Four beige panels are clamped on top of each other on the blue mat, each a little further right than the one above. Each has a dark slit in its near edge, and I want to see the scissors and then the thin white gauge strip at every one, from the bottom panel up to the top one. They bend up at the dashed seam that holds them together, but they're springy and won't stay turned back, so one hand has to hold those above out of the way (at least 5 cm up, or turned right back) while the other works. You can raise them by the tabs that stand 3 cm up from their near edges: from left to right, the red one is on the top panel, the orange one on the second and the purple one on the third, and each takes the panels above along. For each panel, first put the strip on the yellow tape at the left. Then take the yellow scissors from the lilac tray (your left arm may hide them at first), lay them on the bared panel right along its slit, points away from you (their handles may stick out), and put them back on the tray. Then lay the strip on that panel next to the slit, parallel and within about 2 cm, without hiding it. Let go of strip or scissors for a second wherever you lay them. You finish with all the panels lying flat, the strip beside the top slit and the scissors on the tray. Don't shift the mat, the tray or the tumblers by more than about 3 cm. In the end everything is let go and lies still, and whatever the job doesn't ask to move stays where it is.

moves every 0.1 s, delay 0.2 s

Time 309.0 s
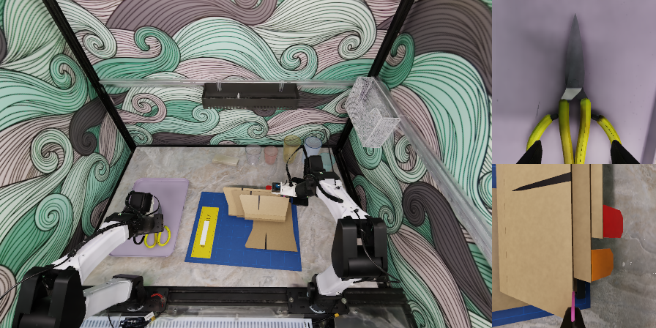C550 R539691367460586532506468594001 L407708343492591540598500519052

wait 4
L499505506
L497510512
L496516516500501500500
L496517517
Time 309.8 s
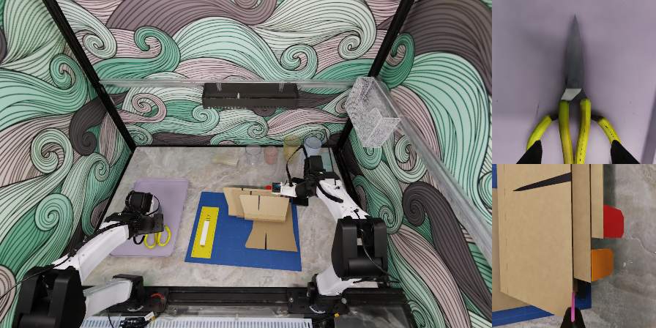C550 R539691367460586532506468595001 L407708343492591540598500519052

L496514517
L497509515
L497508512
L497508508
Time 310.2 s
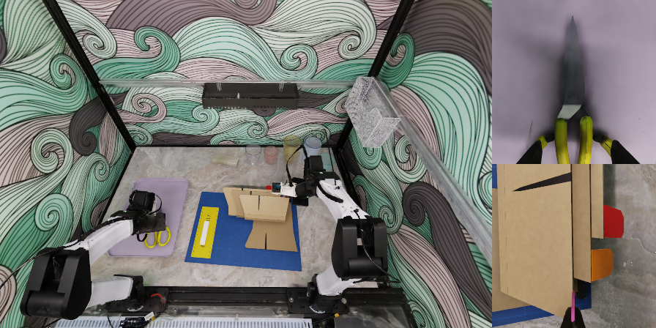C550 R539691367460586532506468595001 L407713347492592538598501517052

L496510506
L496511505
L496508505
L497508505
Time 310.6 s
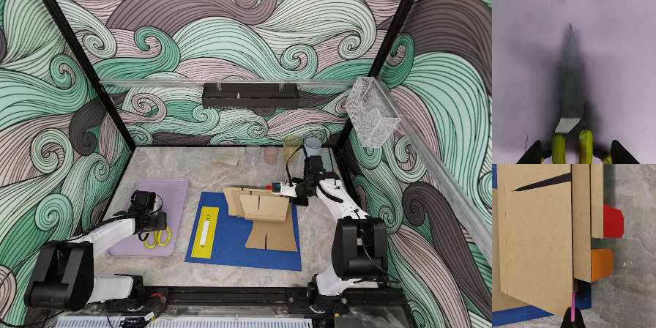C550 R539691367460586532506468595001 L407716349492592539599501517052

L497508504
L497507503
L497505502
L497503502
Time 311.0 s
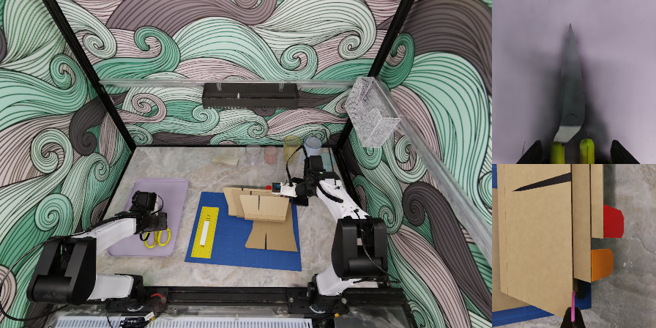C550 R539691367460586532506468595001 L406718349492591540599501517052

L497503502
L497503501
L498502501
L499501500
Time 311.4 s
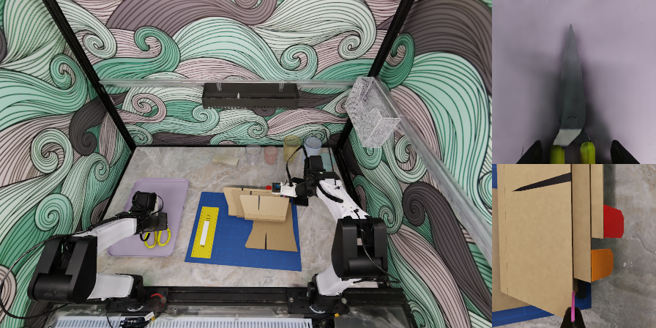C550 R539691367460586532506468595001 L406718350492591540599501517052

hold
hold
hold
hold
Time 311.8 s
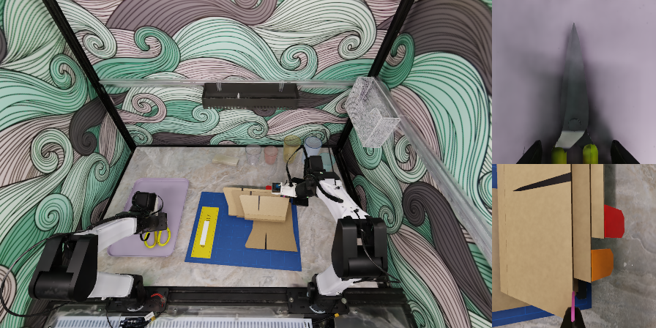C550 R539691367460586532506468595001 L406719350492591540598501518052

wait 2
L500500500500501500468
L500500500500501500468
L500500500500500500482
L500500500500500500487
L500500500500500500487
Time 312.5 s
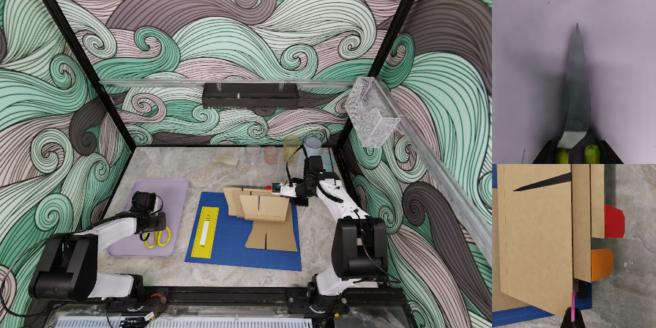C550 R539691367460586531506468595001 L406719350492591540599501517034

L500500500500500500487
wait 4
L500490500
L500480500
L501466500
L502453502
L511454499503501499490
L520463492501503499490
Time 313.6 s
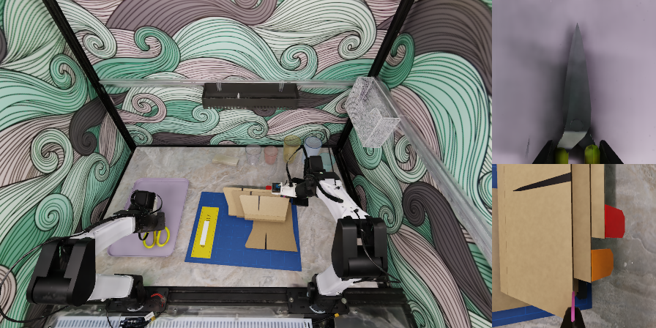C550 R539691367460586531506468595001 L406715349492592539599501517034

L531480482499504500490
L536488479499503500490
L536491480501502501490
L534492481502500501490
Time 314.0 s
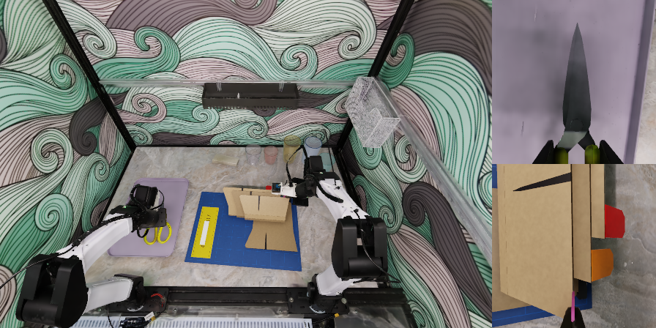C550 R539691367460586531506468595001 L413705347496591541599500511034

L532495481502499501490
L531497480502498501490
L531497481502498501490
L531496482503497501490
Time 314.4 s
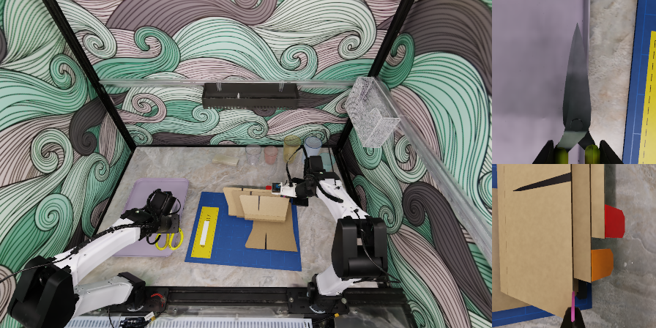C550 R539691367460586531506468595001 L427704342500591541600500502034

L531496485503497501490
L532496488503496501490
L534493492503496501490
L537490495505496500490
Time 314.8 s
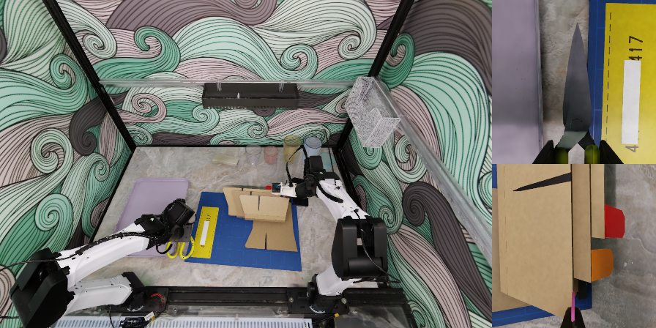C550 R539691367460586531506468595001 L440705334501591541600500496034

L538489496505496499490
L538491496505496500490
L538492496504496500490
L539492497504496500490
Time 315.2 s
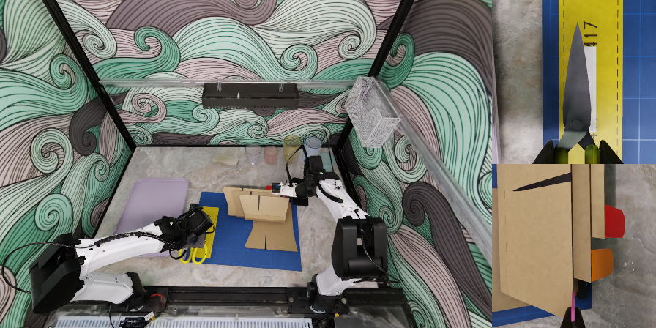C550 R539691367460586532506468595001 L454706330502591541600501493034

L538492497504496500490
L538492498504496500490
L538493498504496501490
L538494498504497501490
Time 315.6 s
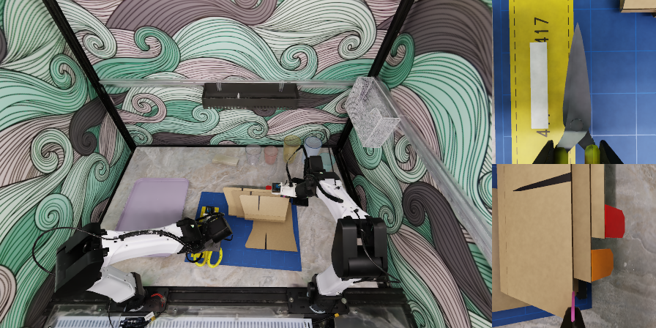C550 R539691367460586532506468595001 L467706328503591542600500492034

L538494498504497501490
L537494499504497501490
L537494499504497502490
L537494499504497502490
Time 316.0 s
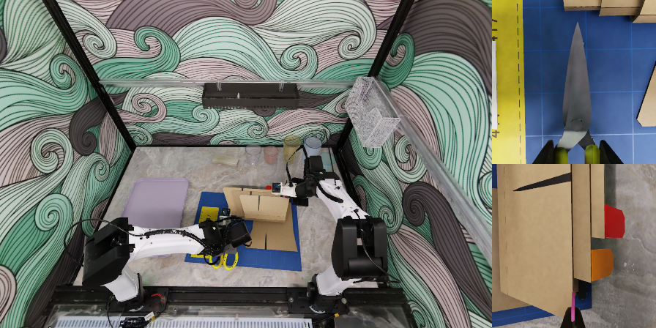C550 R539691367460586532506468595001 L483707327504590542600499492034

L537495499504497502490
L536495498503497503490
L535495498503497503490
L534495498503498503490
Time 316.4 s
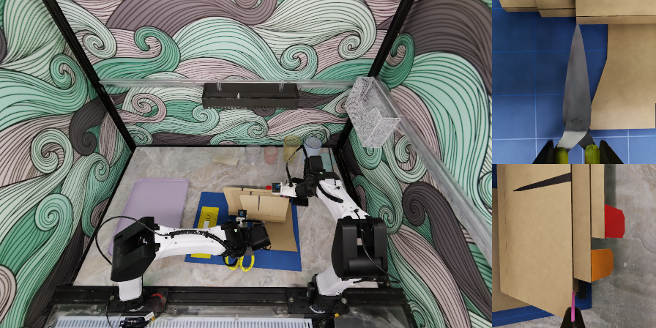C550 R539691367460586532506468595001 L496707326505590543600499492034

L533495497503498503490
L529496498503498504490
L519496498503498504490
L512500499504498504490
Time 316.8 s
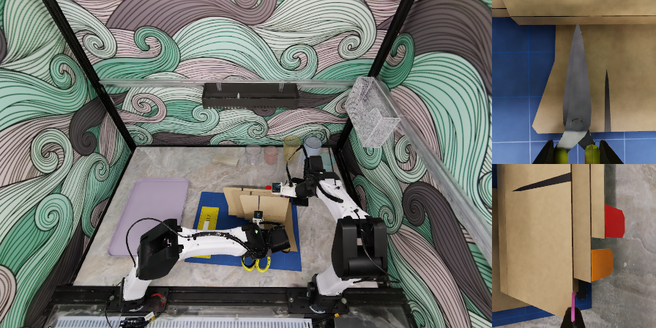C550 R539691367460586532506468595001 L513708325506590543600497492034

L507502500504498505490
L507503501504498504490
L505504501503498503490
L500503501503499503490
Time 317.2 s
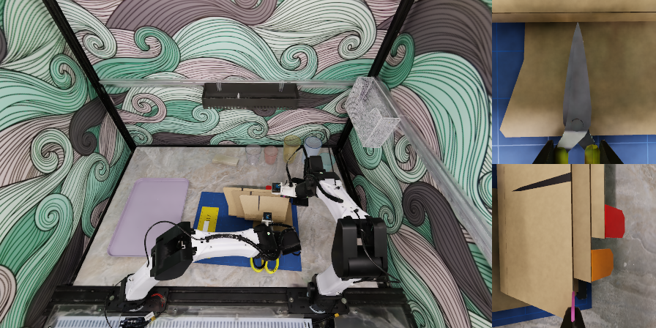C550 R539691367460586532506468595001 L518711325504590543600499493034

L499502502503499503490
L499500502504499502490
L499500503504499501490
L499501503504499501490
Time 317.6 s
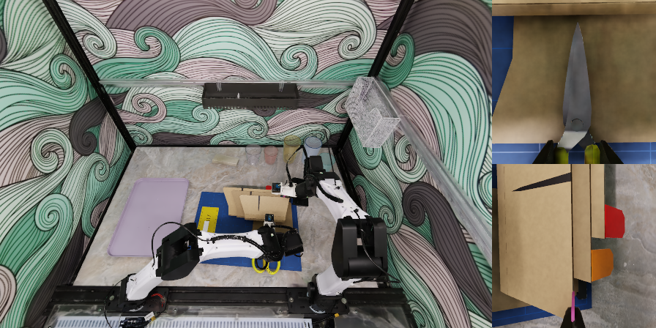C550 R539691367460586532506468595001 L518714325503590543600500493034

L498501503504499502490
L496503503503499503490
L494504503503499503490
L494503502503499503490
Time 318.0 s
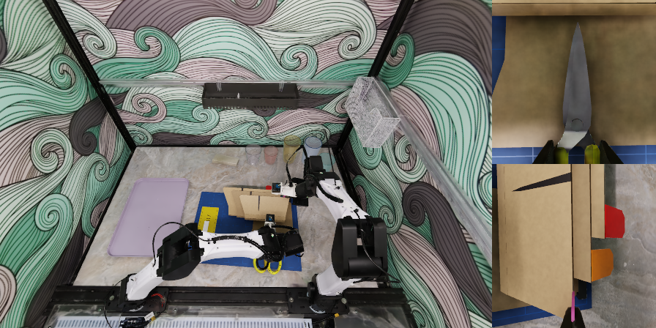C550 R539691367460586532506468595001 L520714326504590543600499493034

L495501501503499503490
L495499501503499503490
L495499502503499503490
L495499502503499503490
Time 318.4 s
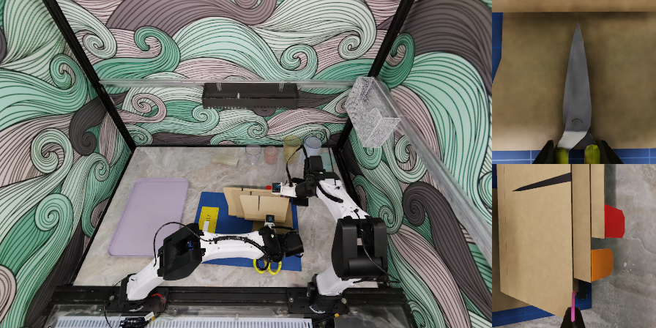C550 R539691367460586532506468595001 L520716326504590543600499493034

L495499501503499503490
L495499501503499503490
L495498501502499502490
L497498500
L499498499
hold
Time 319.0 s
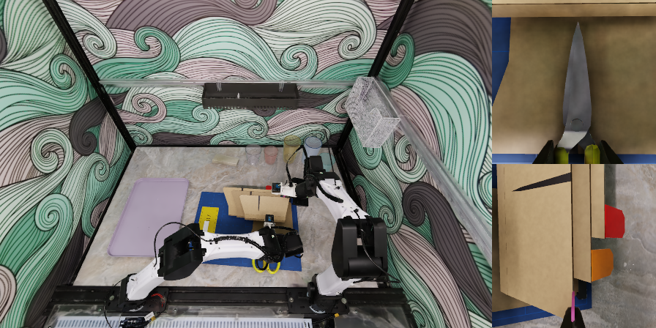C550 R539691367460586532506468595001 L519716326502589545600501494034

hold
hold
hold
hold
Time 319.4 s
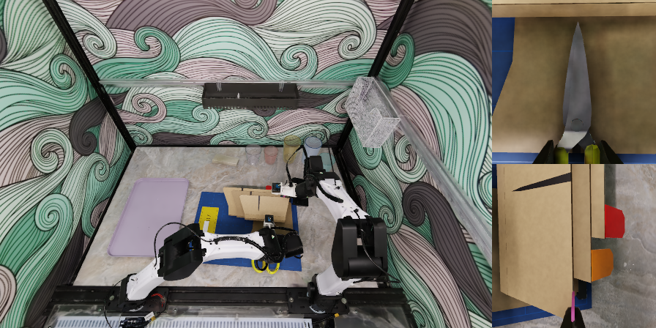C550 R539691367460586532506468595001 L518716326501589546600502494034

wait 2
L501502500
L501505500
L501505500500500500522
L500505500500500500522
L500505500500500500516
L500505500
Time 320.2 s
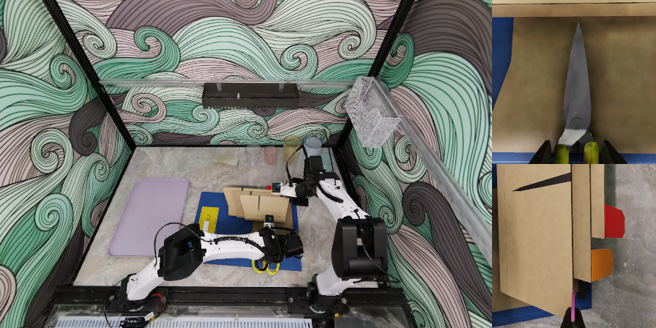C550 R539691367460586532506468595001 L518716326501589546600501494054

L499505500
L499505500
L498497500
L498488500
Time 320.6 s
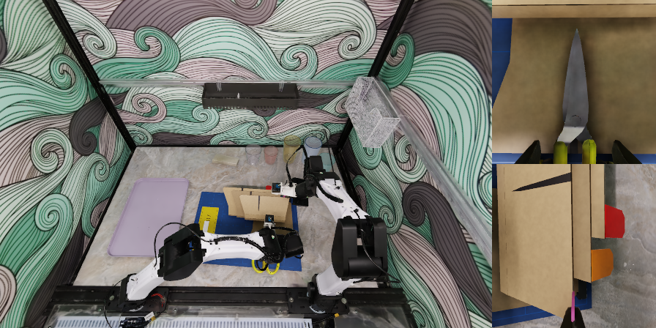C550 R539691367460586532506468595001 L519716326502589546600501494055

L498481501
L499475501
L500478502
L499483501
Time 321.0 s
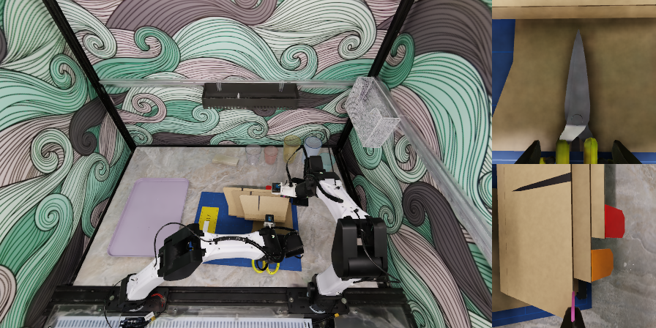C550 R539691367460586532506468595001 L518714326501589546600502494055

L498493501
L499499501
L500502502
L499505501
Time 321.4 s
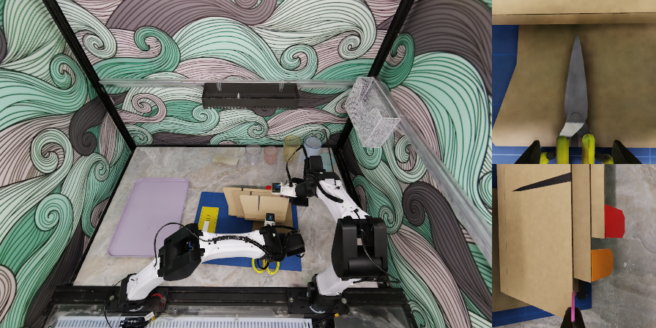C550 R539691367460586532506468595001 L519713326501589546600502494055

L499506501
L499507502
L499508501
L500508501
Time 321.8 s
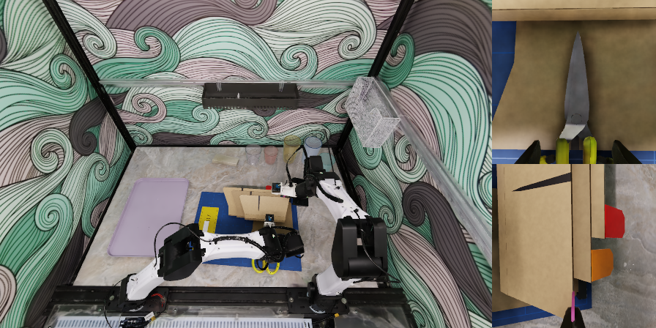C550 R539691367460586532506468595001 L518715326501589546600502494055

L500508502
L500507501
L499506501
L498505501
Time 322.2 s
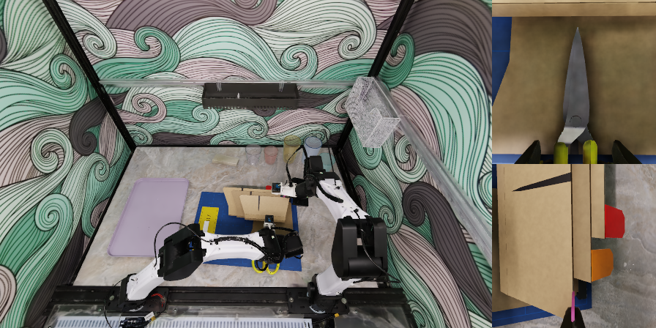C550 R539691367460586532506468595001 L519716326502589546600501494055

L497505501
L497505501
L497505501
L498504500
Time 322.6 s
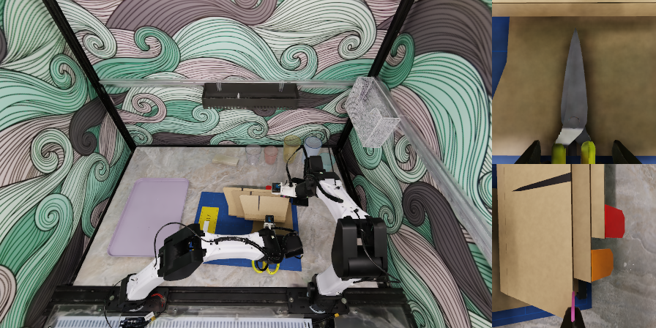C550 R539691367460586532506468595001 L519716326503589546600500494055

L499503500
hold
hold
hold
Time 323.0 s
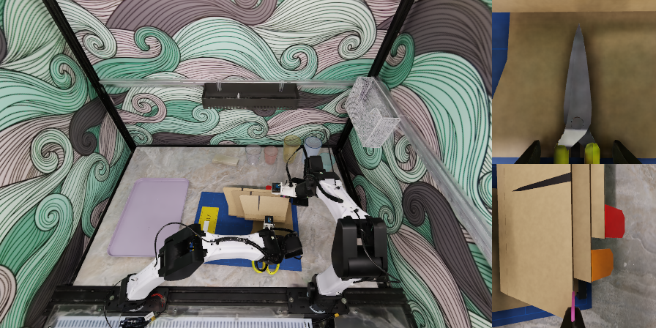C550 R539691367460586532506468595001 L518718326502589546600501494055

hold
L501499500500500500466
L500499500500500500466
L500499500500500500481
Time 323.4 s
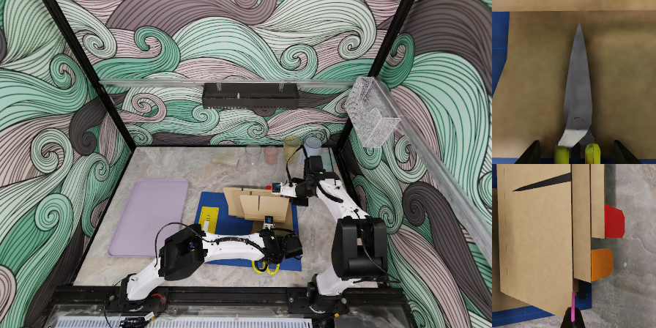C550 R539691367460586532506468595001 L518718326502589546600501494040

L500499500500500500487
L500499500500500500487
L500499500500500500487
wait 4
L500488499
L500478497
L494469496
L488462497
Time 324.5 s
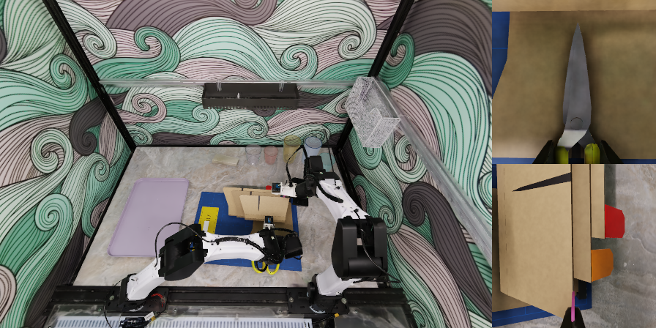C550 R539691367460586532506468595001 L518717326500589546600503494034

L475465499
L464465500501500496490
L458471502501500496490
L460476505501500495490
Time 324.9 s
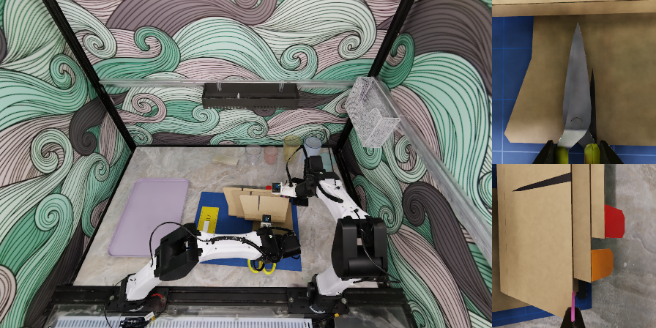C550 R539691367460586532506468595001 L512713325498589545600506494034

L463481508501500494490
L464483507501501493490
L465484506501501493490
L466484505501501493490
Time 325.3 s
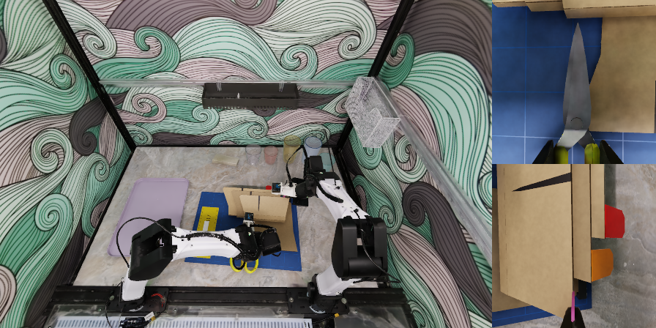C550 R539691367460586532506468595001 L496709325496589545600508495034

L466485505501501493490
L465486505500502493490
L464487506500502494490
L465488506500502494490
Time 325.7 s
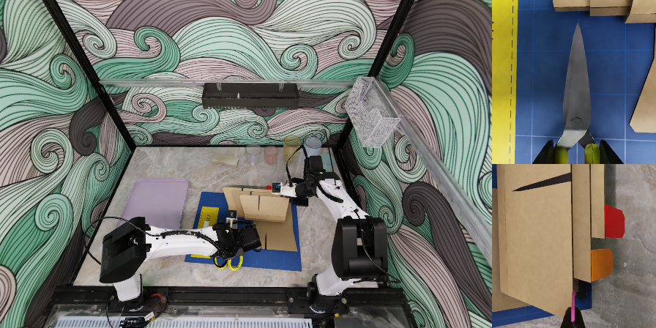C550 R539691367460586532506468595001 L482707327496589545600507495034

L465489506500502494490
L465491506500502494490
L464492508500503495490
L465492509500503495490
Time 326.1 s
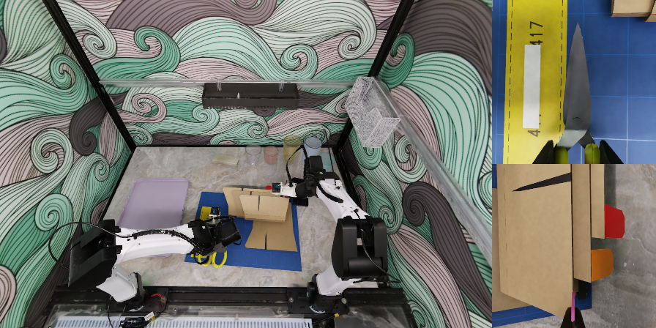C550 R539691367460586532506468595001 L465705329497589545600506496034

L466493510500503495490
L466493510500504495490
L467494511500504495490
L467494512500505496490
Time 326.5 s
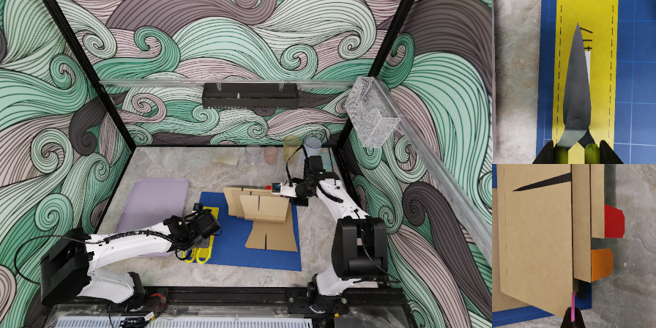C550 R539691367460586532506468595001 L450704332497590544600505498034

L469495513501506496490
L469495514501506496490
L470495516501507495490
L471494519501507495490
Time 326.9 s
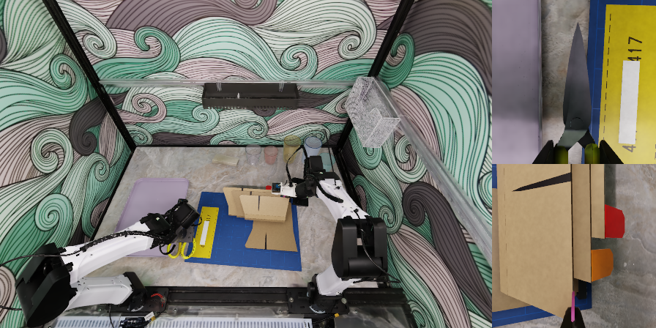C550 R539691367460586532506468595001 L436704335496591542600505500034

L473495521502508495490
L474495522503508495490
L474494523503509495490
L474493525504509496490
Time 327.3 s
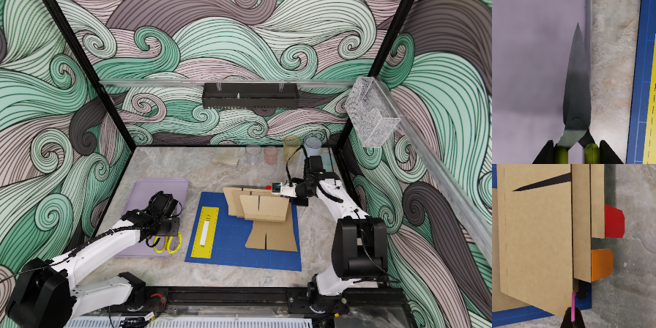C550 R539691367460586532506468595001 L424704340496592539600504501034

L474493527505509496490
L475491530506509496490
L478495533508509496490
L482499533509508496490
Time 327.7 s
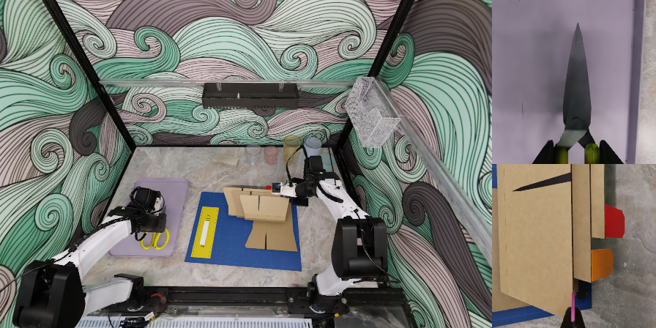C550 R539691367460586532506468595001 L411706343496594534600504501034

L492499528509508496490
L500503523509507497490
L504505521510506497490
L504509518509504497490
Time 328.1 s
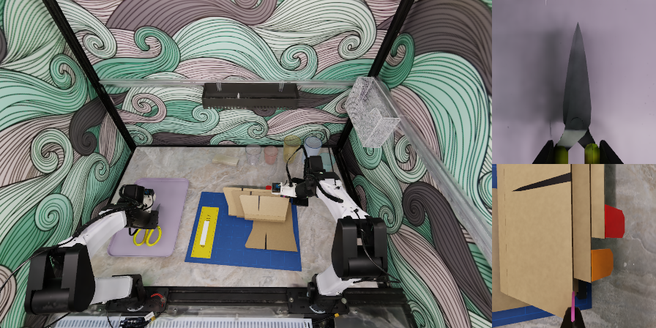C550 R539691367460586532506468595001 L403709347498595532600502498034

L504506514508503497490
L504504514508502497490
L504501515509502497490
L504503513508502497490
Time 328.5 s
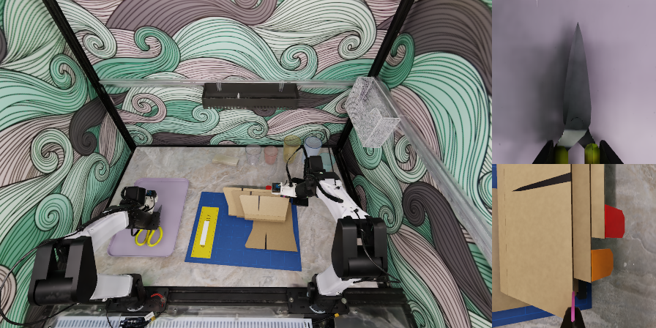C550 R539691367460586532506468595001 L403714348499594534600502495034

L504502512507502497490
L504501512507502497490
L504501512508501497490
L504501511507501497490
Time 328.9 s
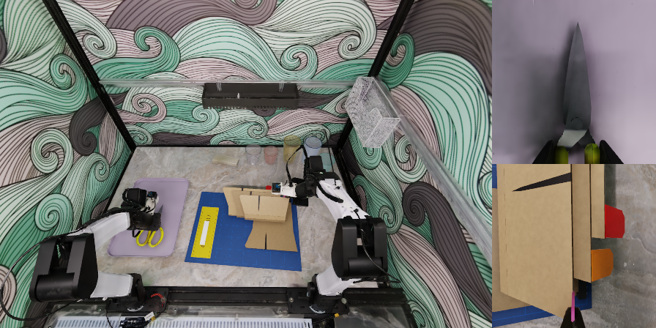C550 R539691367460586532506468595001 L403716349499594534600503495034

L504501511507501497490
L504499512507501497490
L504498512507501497490
L504497510506501496490
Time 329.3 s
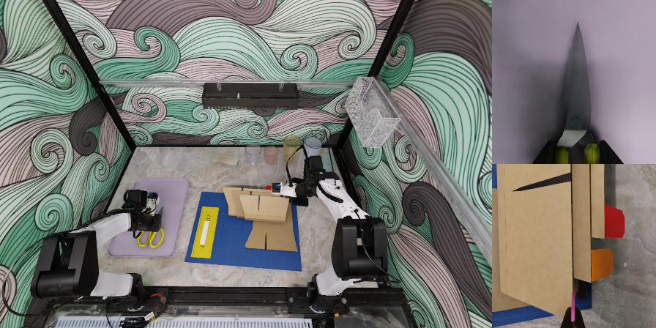C550 R539691367460586532506468595001 L403718349499594535600503495034

L504497509506501496490
L504496508506501496490
L504496508506501497490
L504496507505501497490
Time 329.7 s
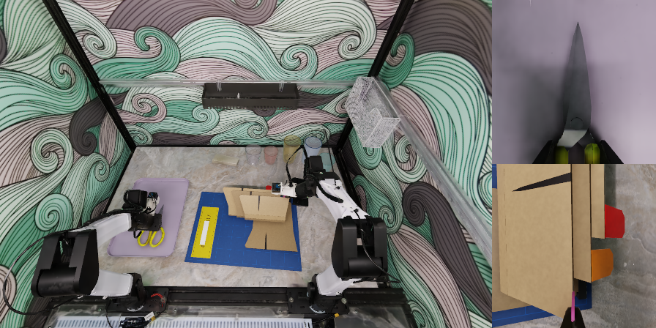C550 R539691367460586532506468595001 L403719350500593537600502495034

L503496505504501498490
L502497504
L501497503
L500497502
